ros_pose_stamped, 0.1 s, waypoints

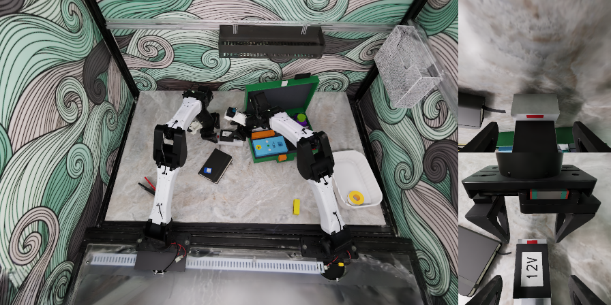R 467 64 83, 9 77 -63, 99 -10 1, 67. L 470 133 45, -3 -37 -93, 100 -8 0, 74. Camera -159 45 956, 50 3 -86, 3 -100 -1
right_pose: {position: {x: 0.4670, y: 0.0645, z: 0.0829}, orientation: {x: -0.669, y: -0.604, z: -0.324, w: 0.287}}
right_gripper: {position: 0.0674}
left_pose: {position: {x: 0.4696, y: 0.1332, z: 0.0452}, orientation: {x: 0.720, y: 0.667, z: -0.140, w: 0.130}}
left_gripper: {position: 0.0738}

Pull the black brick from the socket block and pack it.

right_pose: {position: {x: 0.4641, y: 0.0710, z: 0.0797}, orientation: {x: -0.658, y: -0.610, z: -0.325, w: 0.299}}
right_gripper: {position: 0.0663}
left_pose: {position: {x: 0.4704, y: 0.1330, z: 0.0444}, orientation: {x: 0.722, y: 0.664, z: -0.144, w: 0.130}}
left_gripper: {position: 0.0742}
